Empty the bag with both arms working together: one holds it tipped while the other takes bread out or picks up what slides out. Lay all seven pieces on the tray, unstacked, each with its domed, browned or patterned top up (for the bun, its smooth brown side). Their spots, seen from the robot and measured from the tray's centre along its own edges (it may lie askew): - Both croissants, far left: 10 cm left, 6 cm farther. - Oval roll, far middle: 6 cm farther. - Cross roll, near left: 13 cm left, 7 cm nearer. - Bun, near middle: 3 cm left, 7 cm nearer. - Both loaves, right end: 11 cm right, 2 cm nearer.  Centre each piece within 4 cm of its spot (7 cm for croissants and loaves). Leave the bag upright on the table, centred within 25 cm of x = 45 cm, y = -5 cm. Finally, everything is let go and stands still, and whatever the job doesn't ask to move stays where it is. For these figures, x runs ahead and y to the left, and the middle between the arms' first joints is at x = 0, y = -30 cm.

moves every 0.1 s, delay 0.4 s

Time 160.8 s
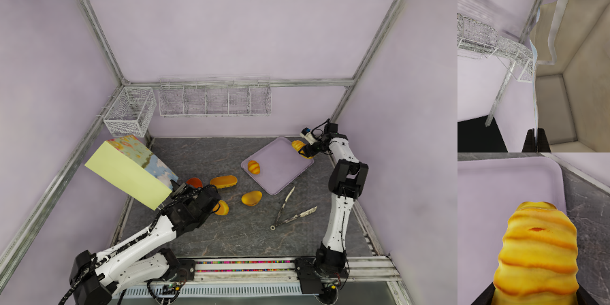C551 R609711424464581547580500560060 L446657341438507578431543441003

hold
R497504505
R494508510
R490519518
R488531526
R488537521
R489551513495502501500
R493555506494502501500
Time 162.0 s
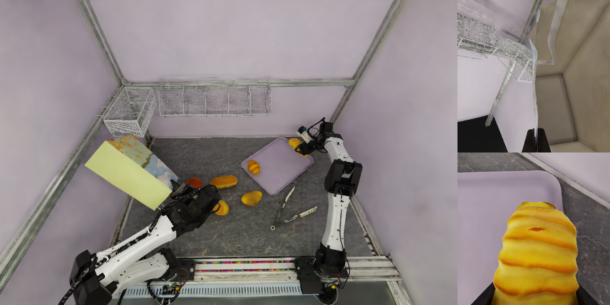C551 R605714431464579550579497561060 L446657341438507578431543441003

R498533499495501500519
R498529500496501500520
R497528499495501501515
R497528498495501501500
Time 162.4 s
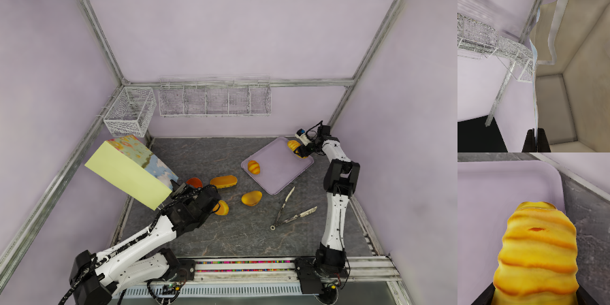C551 R606720432465579550580497560060 L446657341438507578431543441003

R500521493494501501500
R502511490495500501500
R505493482496497502505
R507478474496494503505
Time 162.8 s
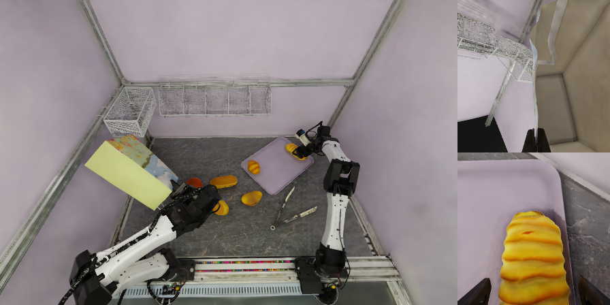C551 R606720432465579551580496560082 L446657341438507578431543441003

R493467469498489504511
R481457469501485505509
R464463472502484505506
R455475475502485506500
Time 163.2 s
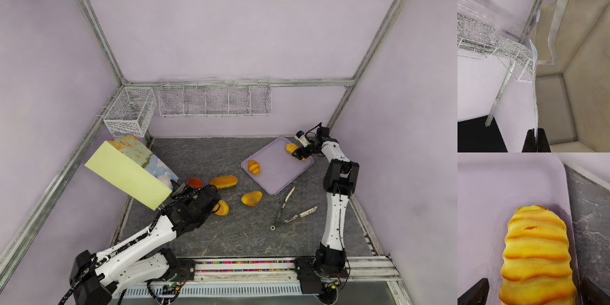C551 R606722429464581547579500562086 L446657341438507578431543441003

R447487476500486506500
R459494483499489505500
R462491487501490504500
R463487488503491504500
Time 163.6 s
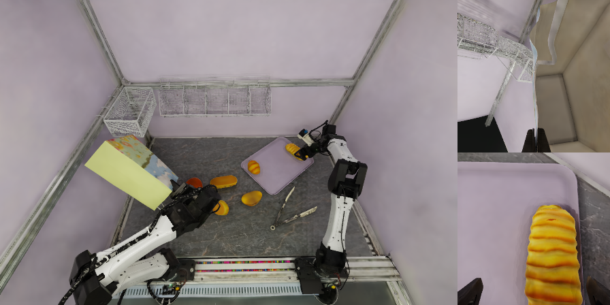C551 R602710422457578545572500569096 L446657341438507578431543441003

R458485484503490505500
R468485489503492504500
R463486490503491504500
R461490487503491504500
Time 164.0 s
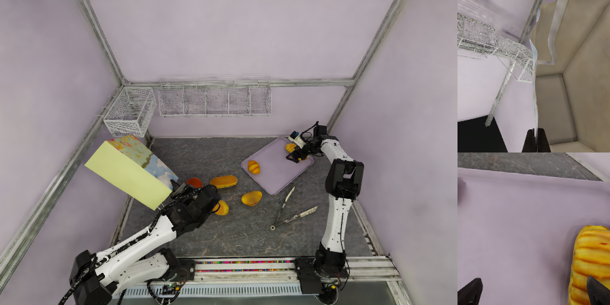C551 R588711416450578538564504576096 L446657341438507578431543441003

R456492483502490505500
R451491482502489505500
R450489484503489506500
R452489484503490506500
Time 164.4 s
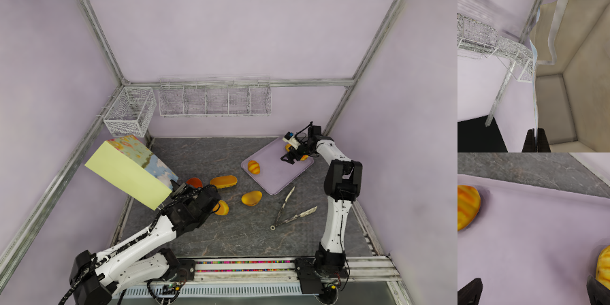C551 R579708414446576536559503581096 L446657341438507578431543441003

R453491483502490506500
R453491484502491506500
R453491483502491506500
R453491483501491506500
